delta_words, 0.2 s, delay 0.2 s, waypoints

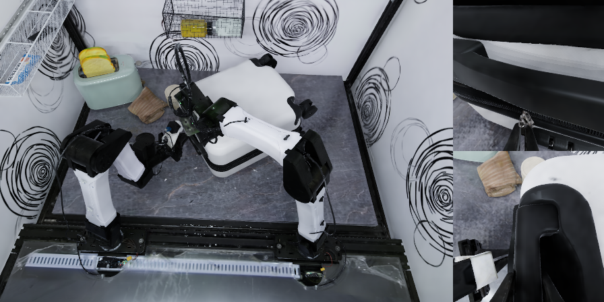R -97 700 530, -31 77 56, 88 0 47, 29. L -133 814 545, 65 22 72, 73 5 -68, 6. Camera 894, 1 86 51, 100 -2 0

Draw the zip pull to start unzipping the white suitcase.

R right 0 tipaway 2 cw 1 tipleft 1 close 29 L right 10 up 4 near 28 tipnear 5 cw 12 tipright 1 close 6
